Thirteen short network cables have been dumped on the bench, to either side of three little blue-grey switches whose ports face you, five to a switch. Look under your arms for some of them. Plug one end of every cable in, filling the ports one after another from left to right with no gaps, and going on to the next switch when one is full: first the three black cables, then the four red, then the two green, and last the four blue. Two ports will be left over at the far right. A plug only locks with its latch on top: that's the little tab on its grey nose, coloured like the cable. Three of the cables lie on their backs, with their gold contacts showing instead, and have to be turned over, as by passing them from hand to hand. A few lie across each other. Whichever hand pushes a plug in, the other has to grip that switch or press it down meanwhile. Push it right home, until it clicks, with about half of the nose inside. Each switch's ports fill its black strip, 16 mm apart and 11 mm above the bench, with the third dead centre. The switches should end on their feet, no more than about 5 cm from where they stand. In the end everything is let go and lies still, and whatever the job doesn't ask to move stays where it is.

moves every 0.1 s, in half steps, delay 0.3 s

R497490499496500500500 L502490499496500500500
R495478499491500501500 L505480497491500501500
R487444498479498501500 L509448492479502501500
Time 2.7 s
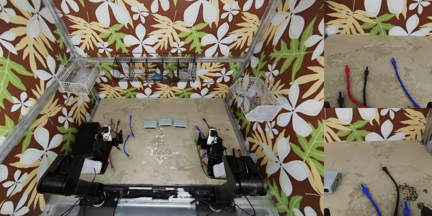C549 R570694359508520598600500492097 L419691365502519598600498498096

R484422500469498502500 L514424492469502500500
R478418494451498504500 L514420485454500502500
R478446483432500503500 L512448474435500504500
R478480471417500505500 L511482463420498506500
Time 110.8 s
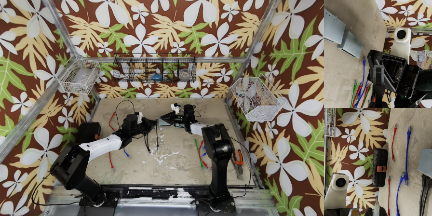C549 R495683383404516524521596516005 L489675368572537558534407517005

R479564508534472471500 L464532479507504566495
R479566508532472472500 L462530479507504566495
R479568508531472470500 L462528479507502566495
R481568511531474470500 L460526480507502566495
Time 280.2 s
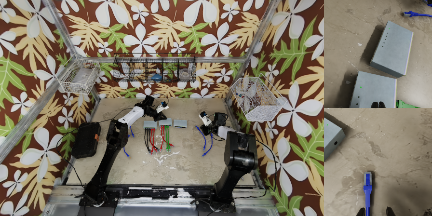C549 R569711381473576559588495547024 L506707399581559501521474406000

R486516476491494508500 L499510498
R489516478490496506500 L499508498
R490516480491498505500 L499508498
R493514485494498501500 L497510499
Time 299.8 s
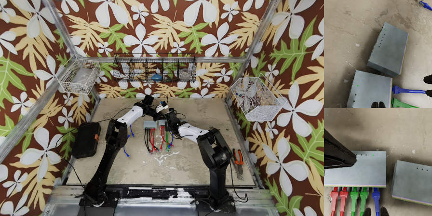C549 R515705385491575565599502512013 L505705398581559500521472406000

R499496491491430512487 L426402535522452498525
R496496493492428514500 L426400540525450499517
R494502494492426514500 L428400543526448501500
R495514487489426513500 L427406541524448502500
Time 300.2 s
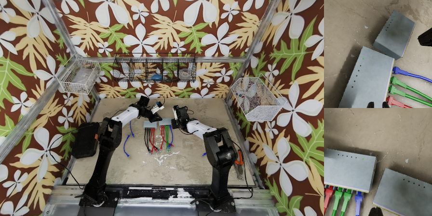C549 R521704389478577560596505527003 L496705396576564507533470411007

R495522480485426514500 L423410539523448503500
R496520474483426515500 L420414538523446503500
R496514474484426516500 L417414536521446504500
R498514469484426519500 L417414536521446504500
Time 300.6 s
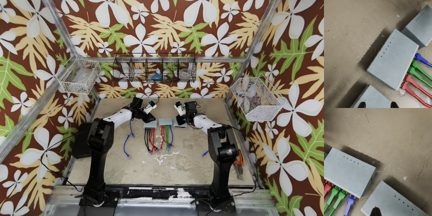C549 R525701395457574551583510555000 L481703397565571528560476424024

R499514463482428520500 L417414536521446504500
R497514455481434519500 L414416535521446504500
R495514449479440520500 L412420532521444504500
R491516442478452518500 L411424530522444506500
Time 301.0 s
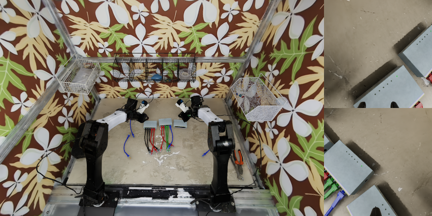C549 R529702400442573536563513576000 L468703399548576543580482442024

R487518440478464518500 L411430527520444507500
R485522439477476516500 L414444528520446507500
R483522448481482516500 L415460530520448507500
R484516458483488515500 L437460526521460504500
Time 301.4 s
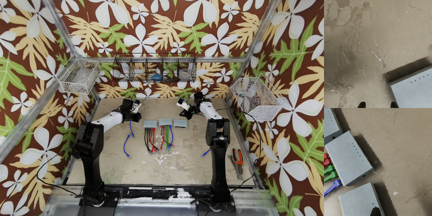C549 R531703402434572520544515589000 L454703400529580552593489465024

R486510464486490515500 L445466528523464503500
R486510464483492515500 L455468529523468500500
R487508466483494515500 L458476527522470501500
R488508465483494515500 L467474527521478499500
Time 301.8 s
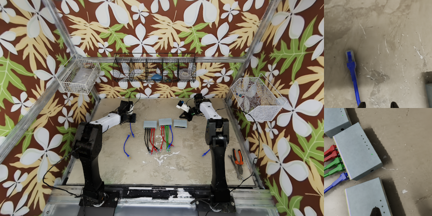C549 R531706399432572515538517591000 L442707401510582556599497487024

R487506466485494514500 L477480528520484498500
R487506466485494514500 L485486525517488497500
R489506469487494513500 L489488525517490497500
R494508474487496510500 L493484523516492495500
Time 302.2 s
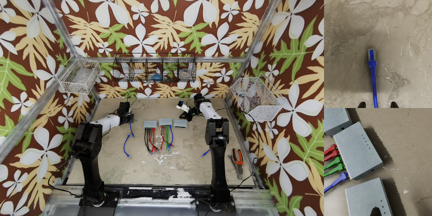C549 R530706399432572514537518591000 L436709401500581559600501499024

R495508480490498506500 L493480523516492495500
R497506488492500502500 L494474525517494494500
R499502494 L496476524519494496500
L499480522516496495500
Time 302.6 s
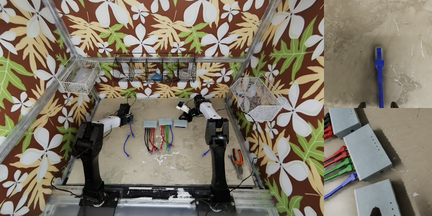C549 R529706397428569510534522591000 L434713402497581558600502502024

L502480522516496495500
L503474524516498495500
L502468522516498495500
L502462522516498495500
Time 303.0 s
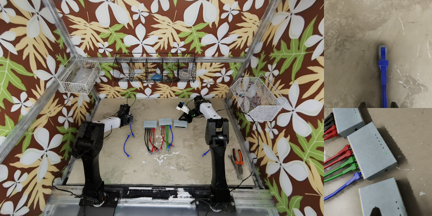C549 R529707395427568508534526590000 L433715402496581559600502504024

L503462521516498495500
L503462521516498495500
L503462521516498495500
L502466520514498496500
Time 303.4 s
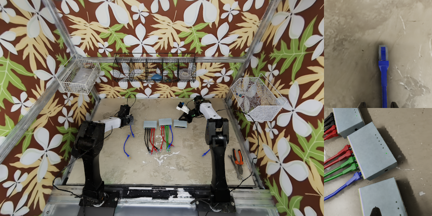C549 R529707395427568508534526590000 L433716402496581559600502504024

L501470513511498496500
L501474509508500498500
L499478505506500499500
L499480503
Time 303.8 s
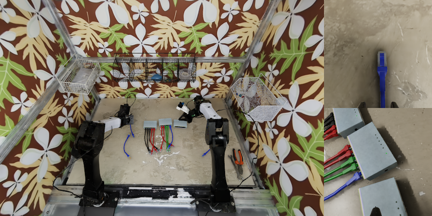C549 R529707395427568508534526590000 L433715404496579562600501505024

L501482502
L501490502
hold
L502504499
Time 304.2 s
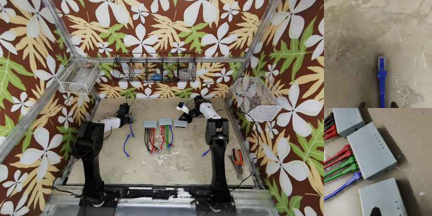C549 R529707395427568508534526590000 L433712405496577564600500506024

L502504499
L502504499
L502504499
L502504499
hold
L502504499
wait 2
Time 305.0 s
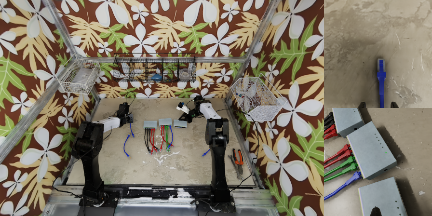C549 R529707395428568508534526590000 L433711405497576565600500506024

L506504499
L513504499
L512514504
L509524511
L507534515
L502538520
L501534521
L500524523
L501518525
L502514522
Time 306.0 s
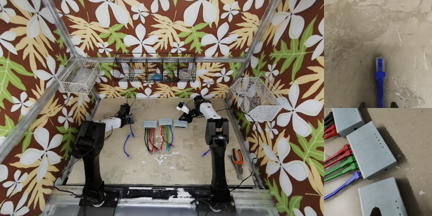C549 R529707395428569508534526590000 L434715405496577563600500505024

L502518520
L501522518
L501520518
L502516515
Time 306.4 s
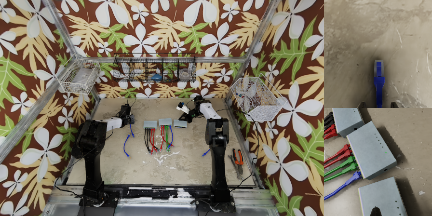C549 R529707395428569508534526590000 L434717407496577564600500505024

L501510513
L501508513
L501508513
L501508513
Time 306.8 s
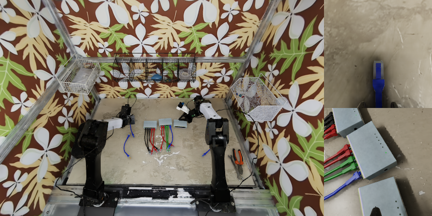C549 R529707395428569508534526590000 L434719407496577563600500505024

L501508509
L500506504
hold
hold
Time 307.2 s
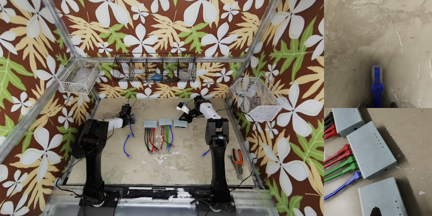C549 R529707395428569508534526590000 L435719409497577564600500505024

hold
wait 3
L497502499500498500476
L497500499500498500476
L499500498500498500491
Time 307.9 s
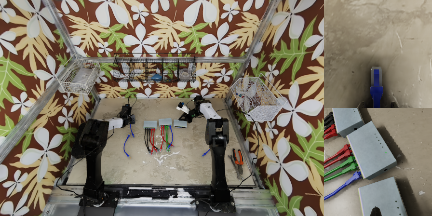C549 R529707395428569508534526590000 L435720409497576564600500505024

L499500498500498500495
L499500498500498500495
L499500498500498500495
L499492498
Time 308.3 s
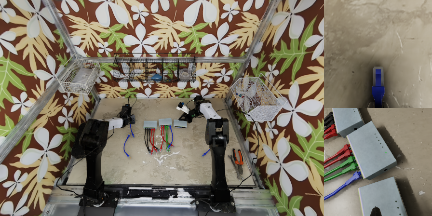C549 R529707395428569508534526590000 L435720409497576564600500506005

R500500500 L499484498
R501504502 L499456498
R501506502 L501426497
R500508500 L501418497
R500510500 L506394494
R501514502 L513384490
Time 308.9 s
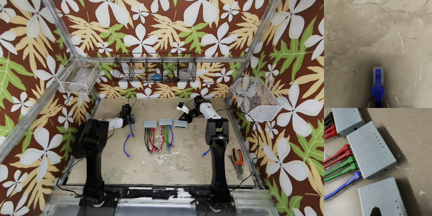C549 R529707395428569508534526590000 L434720409496577564600500506005

R501518502 L517382485502502499495
R501520502 L525386476
R501522502 L539394465
R501524502 L550400456498504501495
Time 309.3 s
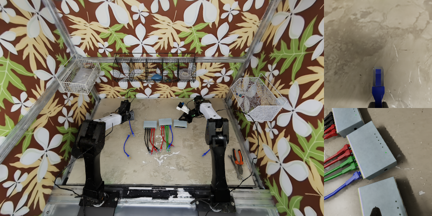C549 R529707395428569508534526590000 L434710410496577564600500507005

R501524502 L540420462
R502528499 L544430457498504501495
R502530499 L548438452
R502532499 L561436447500502500495
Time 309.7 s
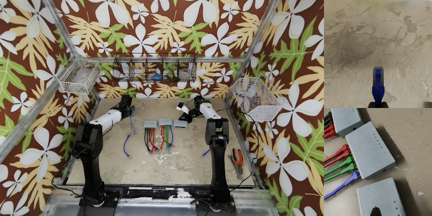C549 R529707395428568508534525591000 L439696408497576565600500506005

R503528501 L555436455
R503528501 L555442455
R504528500 L556452453503500498495
R504528500 L564462448
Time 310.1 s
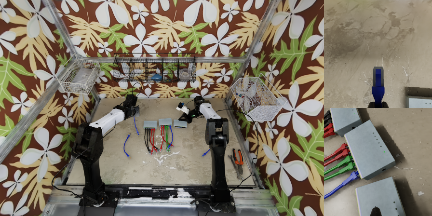C549 R529708396428568509534525591000 L449690402498577564600501503005

R504528500 L550464456
R503526498 L552466455503500498495
R503524498 L552464455
R503522498 L562464451506500499495
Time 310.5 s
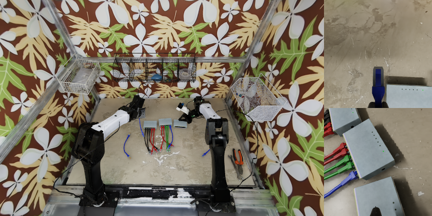C549 R529709396428568509534525591000 L458687398499577564600500502005

R503520501 L548462460506500499495
R503518501 L551462460505500497495
R502514499 L551464460505498497495
R502504499 L561466454506498499495
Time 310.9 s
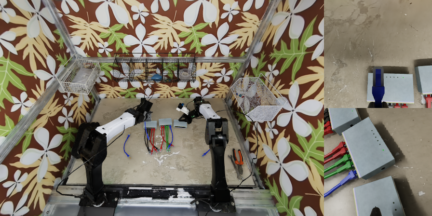C549 R529710396428568508534525591000 L470688390500577564600500499005

L546474461
L551484458
L550490459499498503495
L559494455
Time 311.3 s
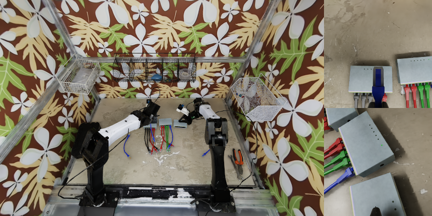C549 R530713395428569507534527590000 L480685385503575566600498498005

L544502460
L546506456496500505495
L543506455497500507495
L558502453
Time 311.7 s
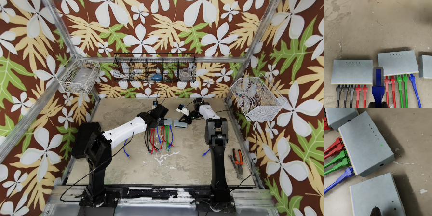C549 R530713395428569507534527590000 L491682380505574567600497496005

L542502461
L546504456499500505495
L543504455499500505495
L557502454500500507495
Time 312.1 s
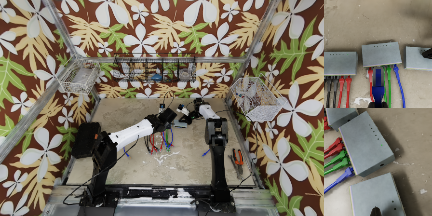C549 R530713395428569507534526590000 L501682374506574567600496495005

L540502462500500507495
L540518462498500508495
L537532464498498508495
L536532471498498508495
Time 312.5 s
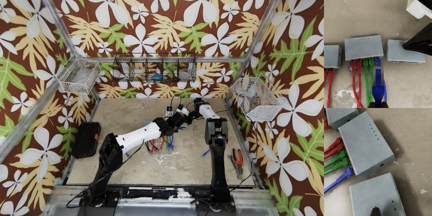C549 R530713395428569507534526590000 L512682369508573567600495493005

L525554480499500510495
L515570486501502509495
L507564496501502506495
L500578507501500506495
